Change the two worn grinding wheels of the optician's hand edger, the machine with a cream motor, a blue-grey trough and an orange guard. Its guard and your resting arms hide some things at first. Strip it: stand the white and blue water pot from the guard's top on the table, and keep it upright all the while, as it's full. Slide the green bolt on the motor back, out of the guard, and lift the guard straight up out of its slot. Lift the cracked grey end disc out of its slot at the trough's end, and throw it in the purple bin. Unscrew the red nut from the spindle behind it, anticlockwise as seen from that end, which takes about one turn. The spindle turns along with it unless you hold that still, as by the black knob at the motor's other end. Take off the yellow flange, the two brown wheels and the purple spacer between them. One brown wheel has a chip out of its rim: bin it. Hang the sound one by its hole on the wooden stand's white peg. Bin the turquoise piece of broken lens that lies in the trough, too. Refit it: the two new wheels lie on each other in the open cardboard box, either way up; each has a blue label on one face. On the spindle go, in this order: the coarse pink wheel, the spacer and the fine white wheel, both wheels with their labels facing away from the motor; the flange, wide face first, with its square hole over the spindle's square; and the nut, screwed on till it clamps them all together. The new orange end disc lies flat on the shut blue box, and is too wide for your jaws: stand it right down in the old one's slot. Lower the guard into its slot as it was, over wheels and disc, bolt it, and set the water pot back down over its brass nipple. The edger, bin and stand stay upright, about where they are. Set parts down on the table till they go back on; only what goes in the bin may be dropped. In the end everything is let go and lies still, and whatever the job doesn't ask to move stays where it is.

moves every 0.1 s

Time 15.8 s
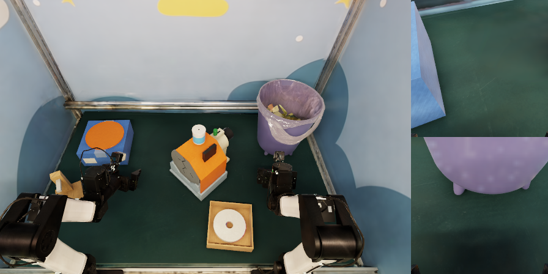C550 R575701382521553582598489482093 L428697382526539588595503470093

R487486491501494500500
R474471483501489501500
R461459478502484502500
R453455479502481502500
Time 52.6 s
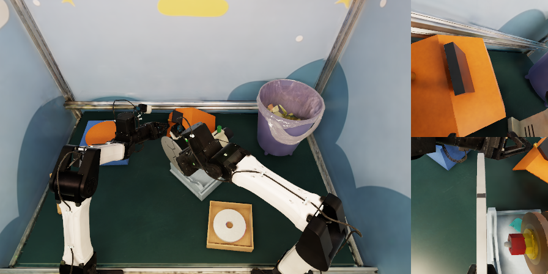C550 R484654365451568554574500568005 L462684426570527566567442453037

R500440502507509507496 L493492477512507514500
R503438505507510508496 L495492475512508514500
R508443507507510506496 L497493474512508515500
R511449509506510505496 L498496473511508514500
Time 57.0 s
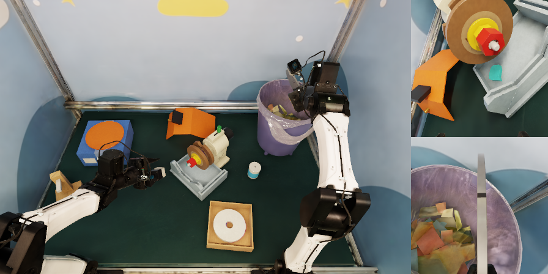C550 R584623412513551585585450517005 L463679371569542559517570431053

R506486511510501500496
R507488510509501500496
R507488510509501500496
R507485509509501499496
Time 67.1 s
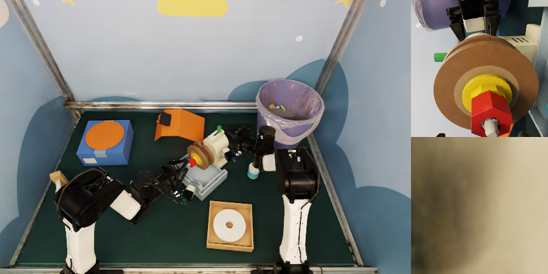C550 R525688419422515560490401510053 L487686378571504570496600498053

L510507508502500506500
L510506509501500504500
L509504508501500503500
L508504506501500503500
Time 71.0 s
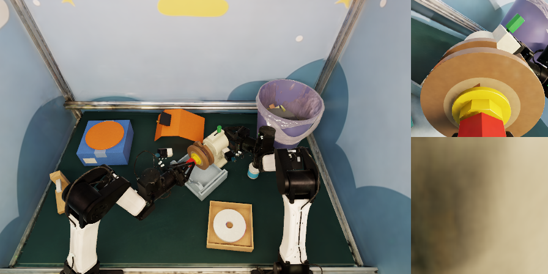C550 R525688419422515560489401510053 L491688381570506571552427455031

L498499499445496443490
L498499500444496443490
L498499500445496444490
L498499501443495442490
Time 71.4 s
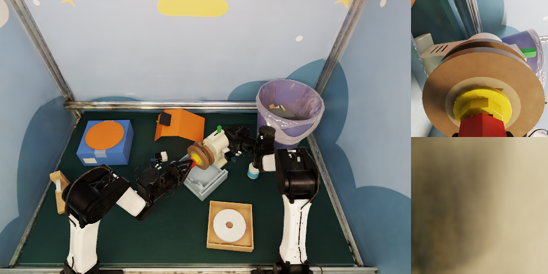C550 R525688419422515561489401510053 L491688381571506571515401494031

L498499501457496457490
L498499502473497473490
L498499502483498483521
L498499502488498489521
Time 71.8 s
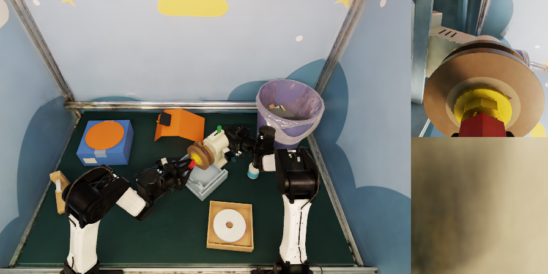C550 R525688419422515561489401510053 L491688381571507571483405526041

L498499502492498492519
L499497501496499495500
L499495501
L500496500
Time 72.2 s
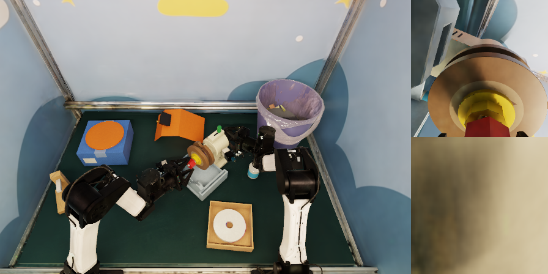C550 R525688419422515561489401510053 L490689381570508571477408532051

L499496500
L497496499
L497496499518501517500
L499496498533503533500
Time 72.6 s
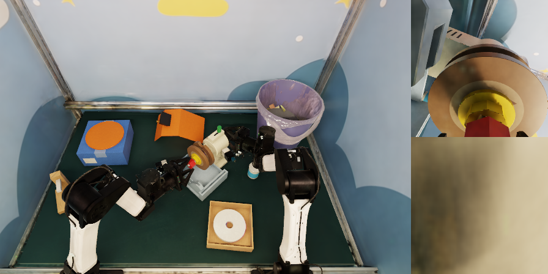C550 R525688419422515561489401510053 L490689381570508571479407531051

L499496498546504546500
L499496498553504553500
L499496498556505557500
L499496498558505559500
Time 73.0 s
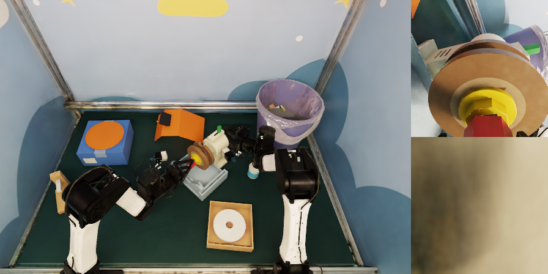C550 R525688419422515561489401510053 L490689381570507571528406482051

L499496498559505560500
L500496497560505561500
L499496498560505561500
L499496498560505561500
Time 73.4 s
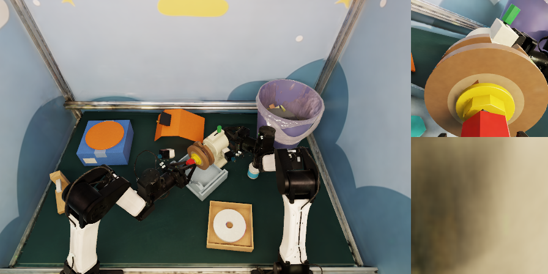C550 R525688419422515561489401510053 L490689381570507571566456439051

L499496498560505561500
L499496498560505561500
L499496498559505561500
L499496498559505560500
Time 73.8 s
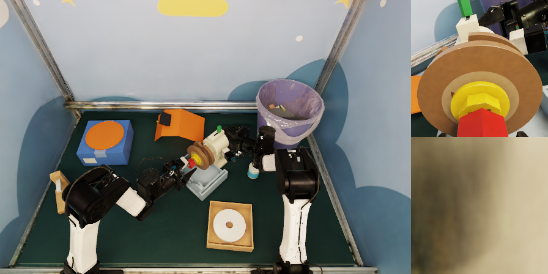C550 R525688419422515561489401510053 L490689381570507571566533432051

L499496498559505560500
L499496498559505560500
L500496497559505560500
L500496497559505560500
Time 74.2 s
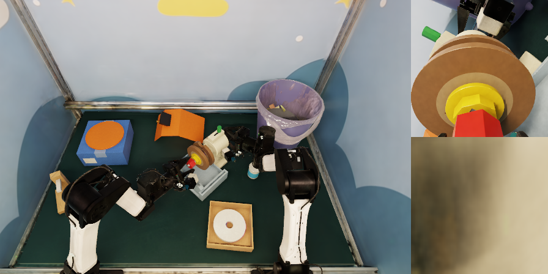C550 R525688419422515561489401510053 L490689381571507571533585459051

L499496498559505560500
L498496499559504560500
L499496498543503544500
L499496498528502528500
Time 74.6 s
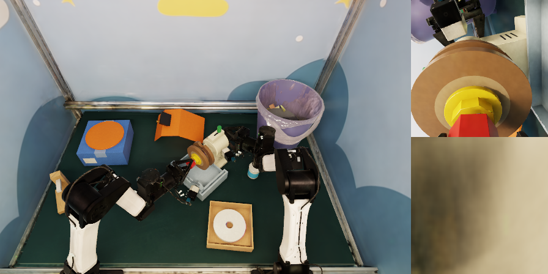C550 R525688419422515561489401510053 L490689381570507571478597512051

L498496498515501514500
L498496499509501508500
L498496498505501504500
L499496498504501502500
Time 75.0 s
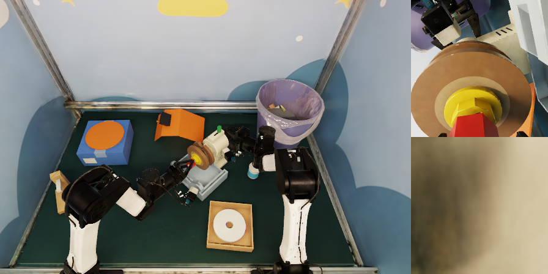C550 R525688419422515561489401510053 L490689381570507571470593521051

L499496497
L499496498
L499497498
L499498498
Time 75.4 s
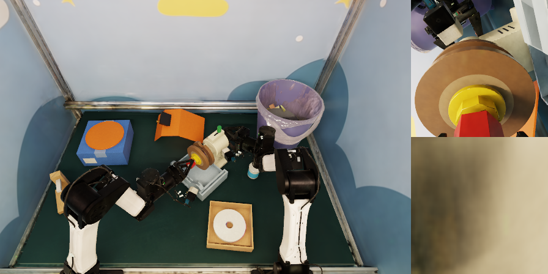C550 R525688419422515561489401510053 L490688381570506571469592523051

L500499499
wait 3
L502499498
L504499496
L504499497
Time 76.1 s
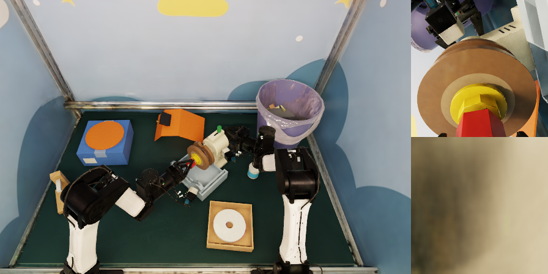C550 R525688419422515561489401510053 L490688381571506571469592523051

L502500498
L501501498499500500460
L500501499499499500460
L501500499499500500465
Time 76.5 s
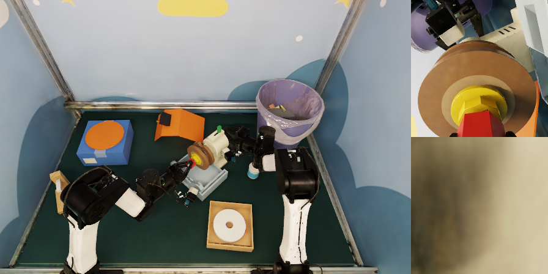C550 R525688419422515561489401510053 L490688381571506571469592523035

L501500499499500500465
L501500499499500500465
L499500499
L498500499
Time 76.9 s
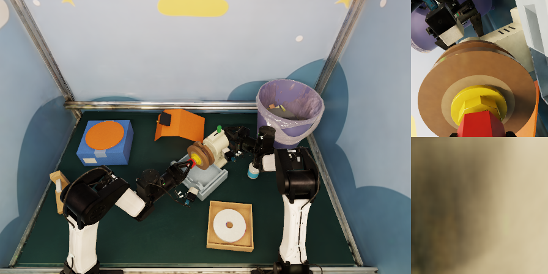C550 R525688419422515561489401510053 L490688381570506571469592523035

L498500499483498483490
L498500499468497467490
L498500499454496453490
L499500499448496446490
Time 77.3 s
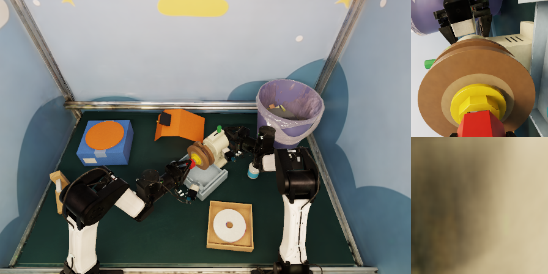C550 R525688419422515561489401510053 L490688380570507571495600495035

L500500500445496443490
L500500500442496439490
L500500500441496439490
L500500500441496438490
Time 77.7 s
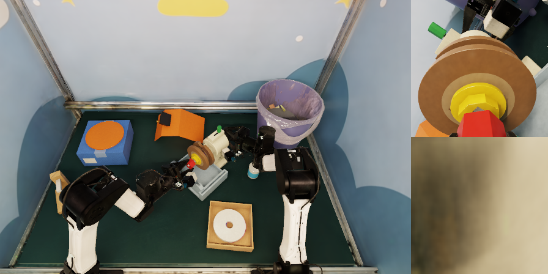C550 R525688419422515561489401510053 L490688380570506571546573449035

L499499499455497453490
L497499499472498471490
L498499499470498468490
L498499499461497459490
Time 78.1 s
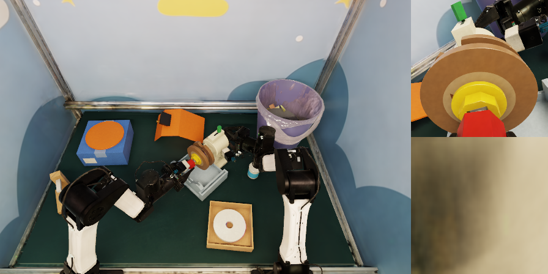C550 R525688419422515561489401510053 L490688380570507572567529432035

L498499500452497450490
L498499500448496445490
L499499501445496442490
L499499501442496439490
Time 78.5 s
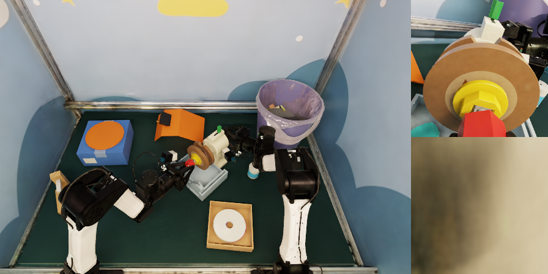C550 R525688419422515561489401510053 L489688380569507572568461438035

L499499501442496439490
L499499501442496439490
L499499501456497453490
L499499502473498471490
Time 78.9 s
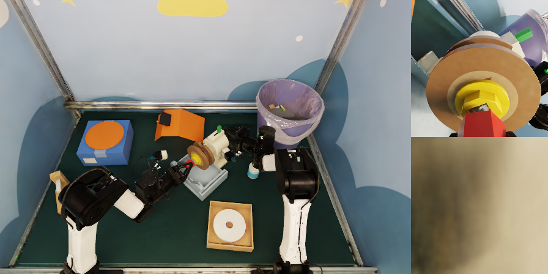C550 R525688419422515561489401510053 L489688379569507572538412472035

L497500500486499485490
L495500499491499490490
L493500497495499494490
L491500494497500496490
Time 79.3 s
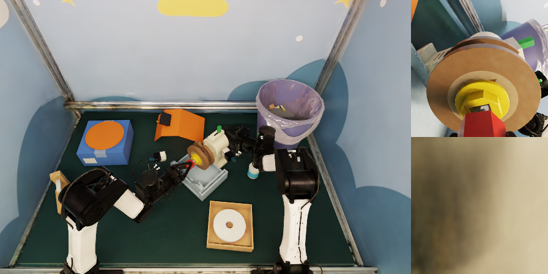C550 R525688419422515561489401510053 L489688379569507572529406481035

L492500494
L493500494
L498500498
hold
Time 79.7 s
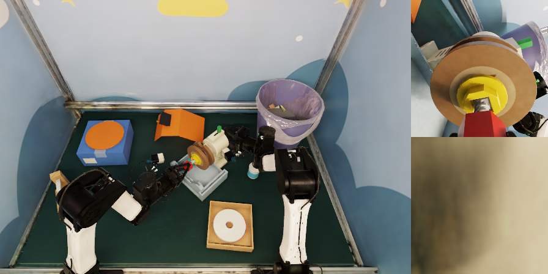C550 R525688419422515561489401510053 L488688378569507572527405483035

hold
L499500500496501495490
L499501499491500490490
L498501499486500485490
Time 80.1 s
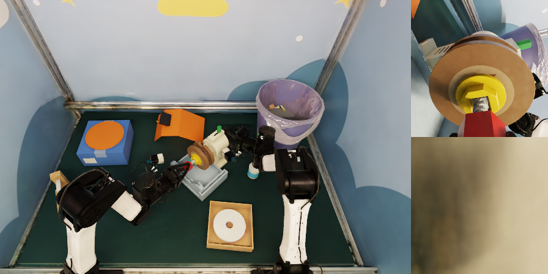C550 R525688419422515561489401510053 L488688377570506571522403488035

L498502499483499483490
L496502499483498482490
L495501498483498482490
L491501494488499487490
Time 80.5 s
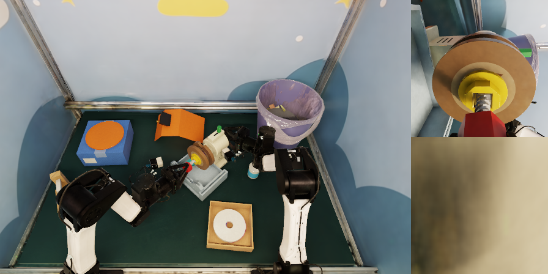C550 R525688419422515561489401510053 L487688376570507571506400504035

L488501491492499492490
L486501487495500499490
L486499488498501503490
R500500500499500500524 L489501487497504510490
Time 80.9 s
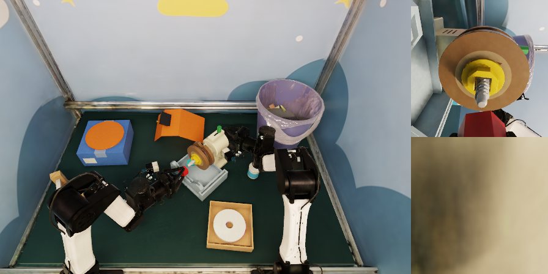C550 R525688419422515561489401510054 L483687371571508570502400509035

R500500500499500500524 L491509486495507517490
R500499500500500500522 L493519483493510523490
R500491505503501501500 L494528482491511527490
R510487499503501501500 L495538480489511530490
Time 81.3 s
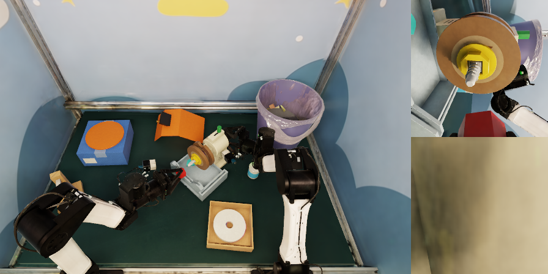C550 R525690418421518559488402513076 L482685366575519563518402509035

R520484493503501501500 L496542479488512531490
R525481486 L496538481489512531490
R530479483 L497534482490512530490
R522480490503502500500 L497532481490513529490
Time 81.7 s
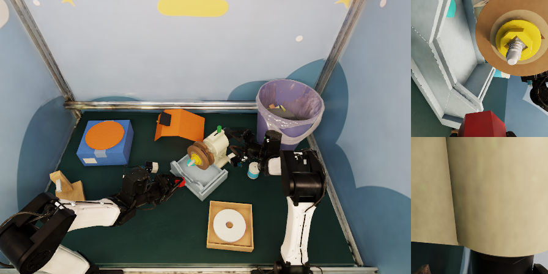C550 R531691413421519558489402517077 L481692362573543553542411514035

R512477498505501500500 L495531480490512529490
R504472504508501500500 L495530478490513529490
R502469506510501500500 L494527478490513529490
R502468506510501500500 L492523479491512529490
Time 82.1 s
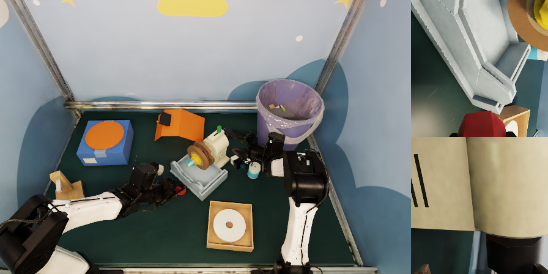C550 R533693411421521558489403520077 L481697357568561542561422514035

R502468506510501500500 L490521479491512529490
R502471506510501500500 L488521479490512530490
R501480506508501500500 L486521479489511531490
R501490505505501500500 L485522478489511532490
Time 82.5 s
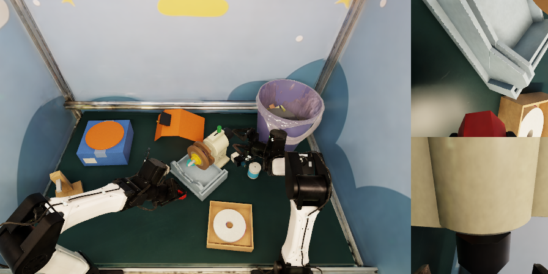C550 R533686412421517559489401513077 L482698352556578530579440509035

R501495504 L482524476488511532490
R501497504 L480523476488511532490
R501499503 L479521477488511533490
R501501502 L479519477488511532490
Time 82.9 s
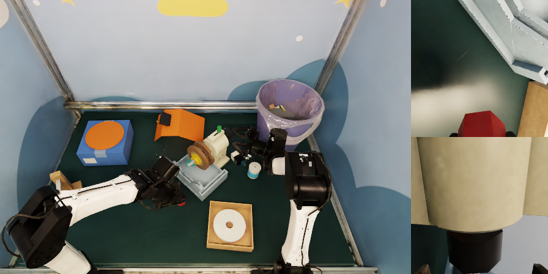C550 R533684413421515560489401510077 L481701347538591518592460505035

R501502501 L479517477488512532490
R501503501 L477517477487511533490
R501503501 L476516478487512533490
R500503500 L476518480489510529490
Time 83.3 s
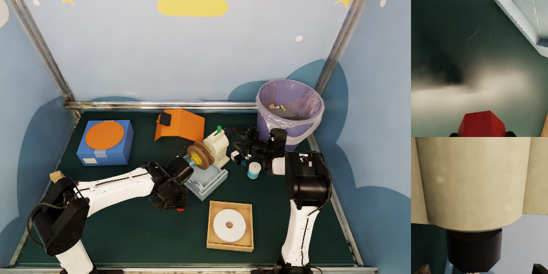C550 R533684413422515560489401510077 L481703344521597509598479498035

R500503500 L476520482491508524490
R500503500 L477520486493505519490
R500503500 L481518491495504514490
R500503500 L485516494496503511490
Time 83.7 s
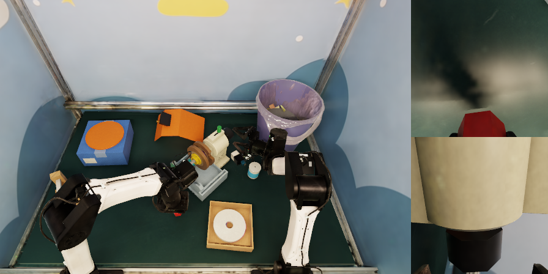C550 R534684413422515560489401510077 L479707341509600503599491494035

R500502500 L486515495497502510490
R500502500 L487516494497502510490
R500502500 L486517494497502509490
R500502500 L486519493496502509490
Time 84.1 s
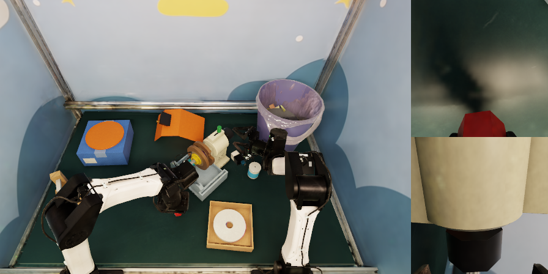C550 R534684413422515560489401510077 L479708341508600504599492494035

R500502500 L486520493496502510490
R500502500 L486517494496502509490
R500502500 L486514493496502509490
R500502500 L486512493497502509490
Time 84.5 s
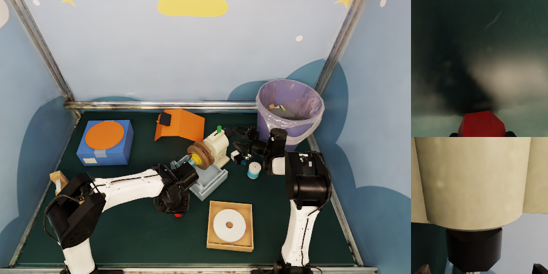C550 R534684413422515560489401510077 L479710341508600503599492494035

R500502500 L486511493496502509490
R500503499 L485511493496502509490
R500503499 L486510493496502509490
R499503499 L489506494497501507490
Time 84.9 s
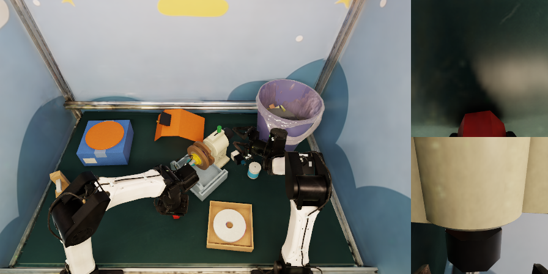C550 R534684413422515560489401510077 L476713340503600501600497492035

R499503499 L493502496499501504490
R500502499 L497500498
R500502500 L497500498
R500502499 L497500498
R500502499 L497500498
L497500498
L497500498
L497500498
L497500498
L497500498
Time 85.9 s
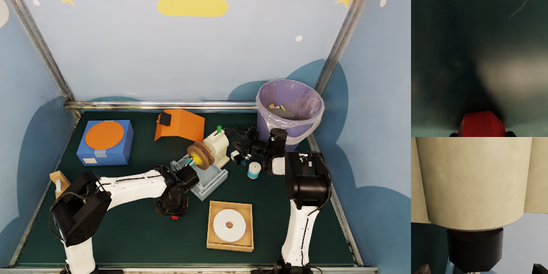C550 R534684413422515560489401511077 L476713340501600501600499492035

L498500498
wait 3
L500499500
hold
L501498500500500500514
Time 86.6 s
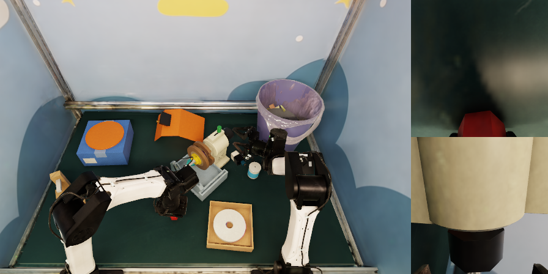C550 R534685413422516560489401511077 L475713339500600501600500492035

L501498500500500500506
L501495500500500500522
L505492504501500498514
L508479506502499496510
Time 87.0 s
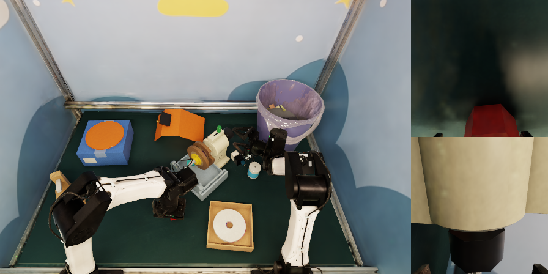C550 R534685413422516560489401511077 L472713337496600498600504491057

L510467508503499495500
L513461514508501492500
L516459519513503489500
L516469522518505487500
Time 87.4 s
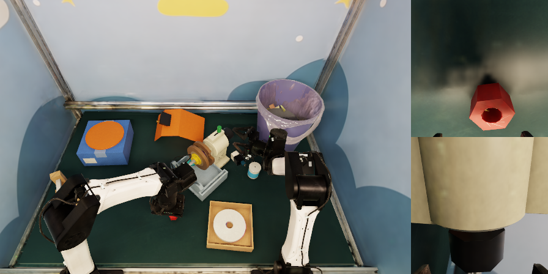C550 R534685413422516560489401511077 L472705338498600502600502490057

L516478526522507486500
L517486528525508485500
L520488532527509483500
L524485538529510482500
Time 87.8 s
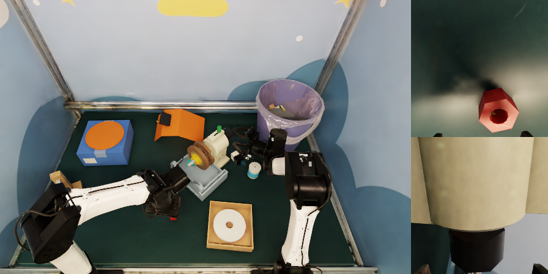C550 R534685413422516560489401511077 L470705340505598518598498483057

L526482541531510480500
L528478543532510480500
L528476543533510479500
L530472544533510479500
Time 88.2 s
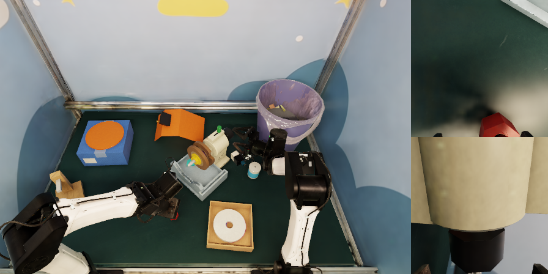C550 R534685413422516560489401511077 L471706344516592534596493473057

L529468544534510478500
L528463545534510478500
L527458545535510478500
L527453544535511477500
